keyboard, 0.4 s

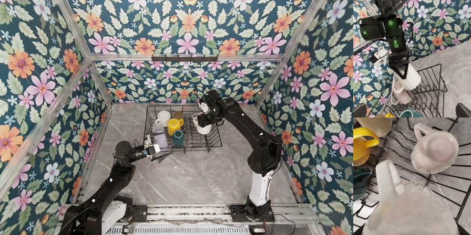R 169 706 547, -16 92 36, 91 0 40, 79. L -47 633 363, 93 -4 36, 32 54 -78, 95. Camera 899, 0 77 63, 100 0 0

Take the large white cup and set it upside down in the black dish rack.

R> f4 w1 i3 j1 x42
